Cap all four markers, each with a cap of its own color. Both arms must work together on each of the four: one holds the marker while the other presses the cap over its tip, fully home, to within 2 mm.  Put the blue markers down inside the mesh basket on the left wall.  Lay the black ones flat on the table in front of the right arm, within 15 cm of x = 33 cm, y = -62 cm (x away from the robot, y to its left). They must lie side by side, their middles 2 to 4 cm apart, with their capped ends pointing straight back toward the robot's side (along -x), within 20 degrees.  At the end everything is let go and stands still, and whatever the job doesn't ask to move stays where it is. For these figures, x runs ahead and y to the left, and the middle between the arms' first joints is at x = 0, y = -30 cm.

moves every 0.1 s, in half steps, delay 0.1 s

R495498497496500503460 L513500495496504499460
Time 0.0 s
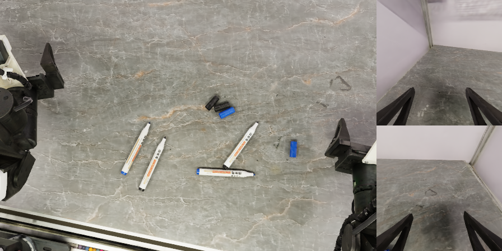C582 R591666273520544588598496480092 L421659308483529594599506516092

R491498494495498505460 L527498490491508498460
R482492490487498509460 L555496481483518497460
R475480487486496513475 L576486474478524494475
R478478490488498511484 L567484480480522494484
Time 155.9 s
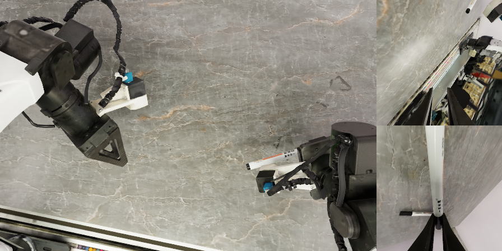C582 R560663262500591541469461587013 L472649255550568446555427458024

R556550435468506504490 L498484568552496504500
R537546439469500506490 L501484565549496498500
R533548440469500508490 L502484567547496499500
R534550438467502511490 L502484569549496500500
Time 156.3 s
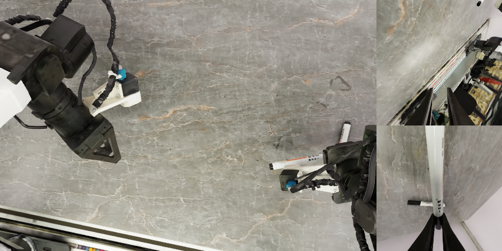C582 R573664259507593537478466591013 L469647257545576454560436452024

R548554437466506511490 L498484570551494502500
R529554441467500511490 L503482567549494498500
R525554444468500513490 L500480569551492502500
R528552447468500515490 L494482571554488505500
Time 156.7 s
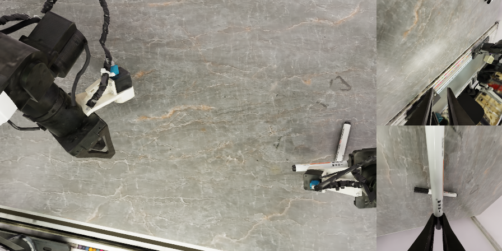C582 R586667255513595530488472595013 L467646259542584465565446447024

R513546452475532526490 L489480574559486508500
R490538461483562534490 L487476578563482509500
R464528473492596542490 L488472582565480507500
R458524476498622549490 L489472586567478507500
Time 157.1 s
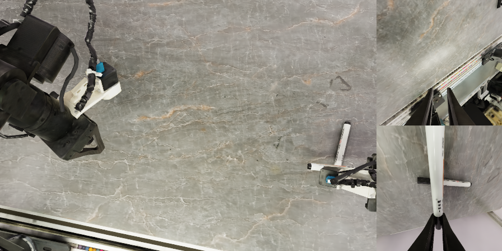C582 R593670252515596524511474596013 L462644261536591480573459445024

R458526476501640553490 L491472586566478505500
R458526476501650555490 L494468589568478504500
R459526478503654556490 L496462591568476502500
R459526478503658556490 L498458592567474500500
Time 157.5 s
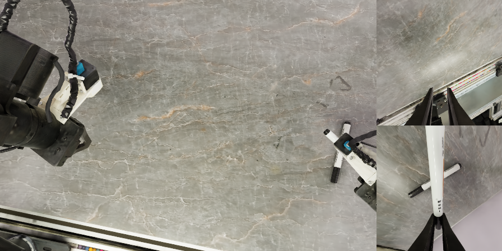C582 R594670252515596523572473564013 L456644263528596500582476448024

R459526478503646555490 L499454594569472498500
R459526478500632551490 L501450594569472496500
R459526478496592542490 L508450588560480494500
R456532476489554535490 L512448587557482490500
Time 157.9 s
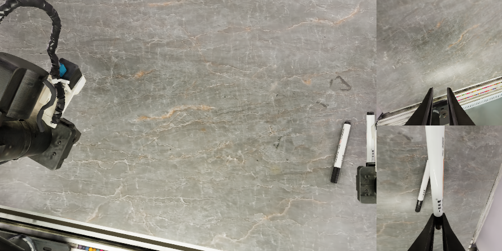C582 R594670251515596523599485497013 L452643266520596519589490455024

R456536476486524529490 L515448585555484489500
R456540476481506526490 L515448581555484489500
R456538476482498524490 L520444578551488488500
R456538476480494522490 L522442577549492488500
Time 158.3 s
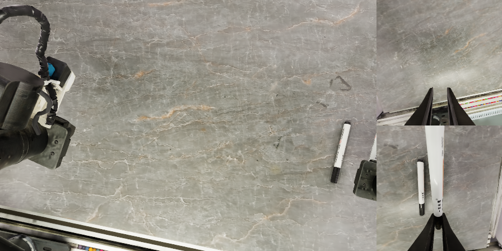C582 R594672250514597520597491477013 L449643268516594531593497462024

R456538476480492522490 L524444575544492487500
R456542476480492522490 L525446572544494487500
R456536476482490522490 L526446568542496487500
R457528478484490522490 L528446566540498486500
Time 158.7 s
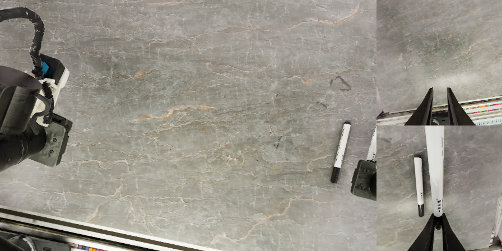C582 R594674250513598518597491477013 L448642270514593535594499465024

R457524480486490521490 L530446565538500486500
R457524480486490521490 L530446565538500486500
R457524480486490521490 L529448563536500486500
R457524480486490521490 L529450559534502487500
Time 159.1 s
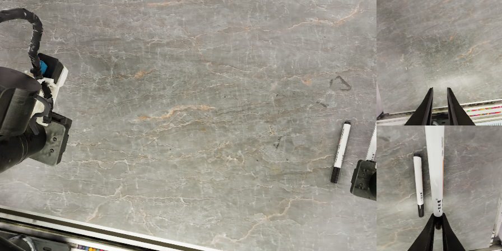C582 R594674250513598517597491477013 L448642271514592537594500466024

R462522483488492519490 L527454554530502488500
R469512488493492514490 L524458546526502488500
R478506494498494511490 L523464540522502489500
R487502498499496506490 L519468531518502490500
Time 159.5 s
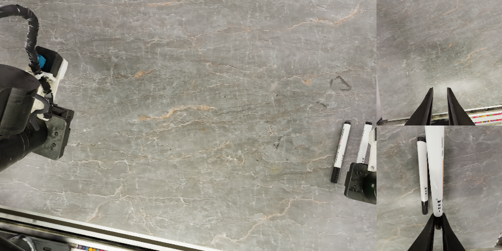C582 R589677247505599511598497480013 L450639275516588545594500466024

R494500499 L513478524513502493500
L509486513507500496500
L506494507
hold
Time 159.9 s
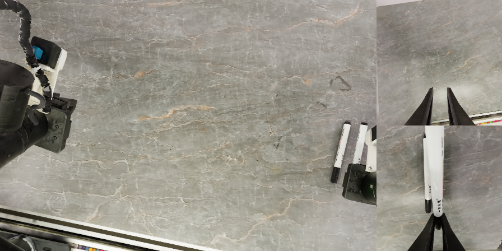C582 R589677247503599511598499481013 L452636278519585550594499466024

hold
L498504498
L498504498
L498504498
L498504498
L498504498
L498504498
L498504498
L498504498
L498504498
L500504498
R509506504498500500490 L500504498
R516512507496500501490 L500504498
R514512507
R509508506
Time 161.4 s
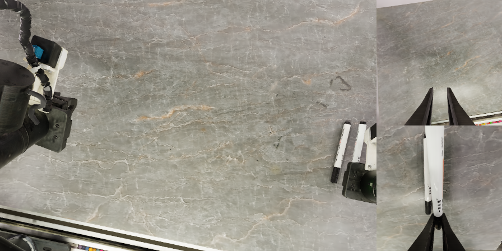C582 R589678248503599510598499482013 L452636278519584550594499466024

R509502502
R509498502
R508512498494502501490
R505524493490502502490
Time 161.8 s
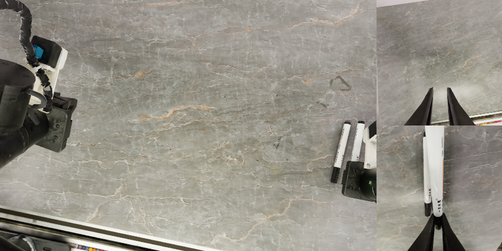C582 R589679248503600509598499482013 L452636278519585550594499466024

R503532487487502505490
R500534482487502505490
R501530484487502505490
R501528484487502505490
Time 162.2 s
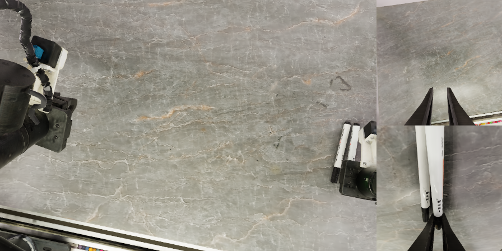C582 R589684247501600503598500482013 L452636278519585550594499466024

R501526484488502502490
R501522485490502502490
R501518485492502502490
R502516487493502504490
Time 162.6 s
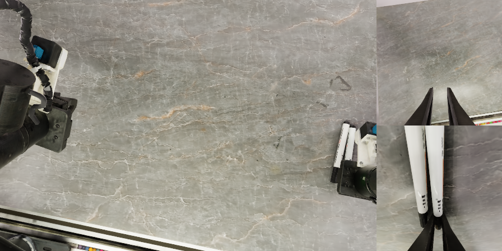C582 R589685247500600500598500482013 L452636278519585550594499466024

R499516486493502504514
R499514486492502502500
R501514484494502501500
R503512483494502499494
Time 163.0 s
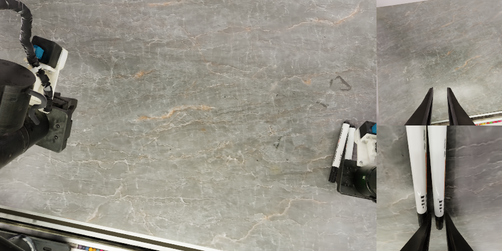C582 R588685247499600500598501482025 L452636278519585550594499466024

R503512485494502499500
R503512483494502501500
R502502487498502500500
R502494491500502500500
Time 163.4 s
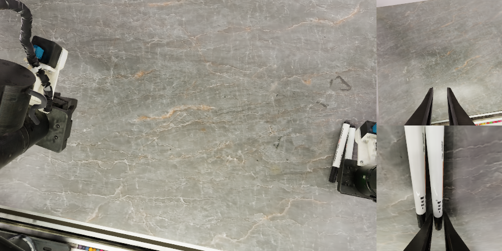C582 R589685247500600500598500482020 L452636278519585550594499466024

R506474499509502496500
R508452509519502494500
R508424509525502491500
R507408507525502491500
R502402489515502495500
